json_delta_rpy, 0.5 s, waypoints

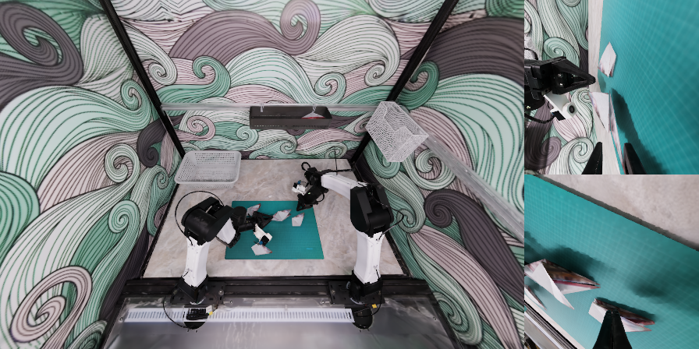R 350 -130 40, -17 43 -89, 31 -83 -46, 0. L 301 19 36, 36 -89 -29, -14 25 -96, 19. Camera -58 59 800, 65 0 -76, 0 -100 0

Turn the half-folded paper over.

{"left": {"position": {"x": -10.0, "y": 18.9, "z": 4.8}, "rotation": {"roll": 12.1, "pitch": 3.8, "yaw": -0.3}, "grip": 0.22}}
